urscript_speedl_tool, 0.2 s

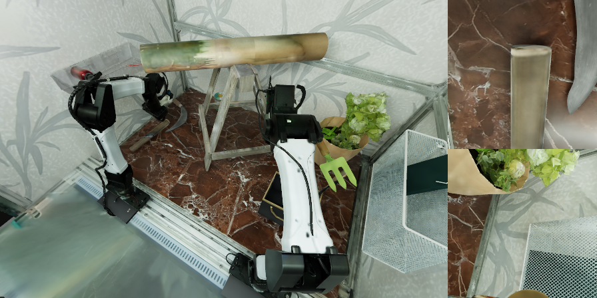R 261 412 372, 80 49 35, 56 -81 -14, 25. L -335 677 752, -10 95 28, 81 25 -53, 58. Camera 782, 0 78 62, 100 0 0

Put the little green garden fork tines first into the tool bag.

speedl(in_tool([-0.065, 0.018, 0.013, -0.20, -0.16, 1.15]), a=5) # right
rq_move(255) # right
speedl(in_tool([0.000, 0.000, 0.000, 0.00, 0.00, 0.00]), a=5) # left
rq_move(97) # left
